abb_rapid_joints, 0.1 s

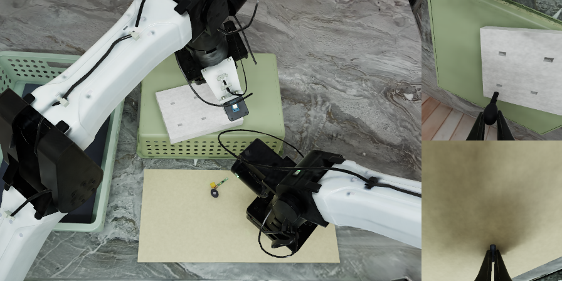R joints 44 89 43 -44 1 88, 162 -145 16, 0 0 -100, -69 -73 0, 5. L joints -40 141 149 -79 2 119, 407 -46 152, 22 -22 -95, -31 91 -28, 14. Camera 4 9 712, 43 -6 -90, -3 -100 6
T_ROB_R: MoveAbsJ [44.4,88.8,42.8,-43.9,0.7,87.6], vmax, fine, tool0;
T_ROB_R: g_MoveTo 4.9;
T_ROB_L: MoveAbsJ [-40.2,141.4,149.0,-79.4,1.7,119.2], vmax, fine, tool0;
T_ROB_L: g_MoveTo 14.3;

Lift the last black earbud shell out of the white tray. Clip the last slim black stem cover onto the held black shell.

T_ROB_R: MoveAbsJ [44.0,89.8,42.8,-43.1,0.3,87.2], vmax, fine, tool0;
T_ROB_R: g_MoveTo 0.9;
T_ROB_L: MoveAbsJ [-40.2,142.3,150.4,-80.1,1.8,119.1], vmax, fine, tool0;
T_ROB_L: g_MoveTo 0.0;
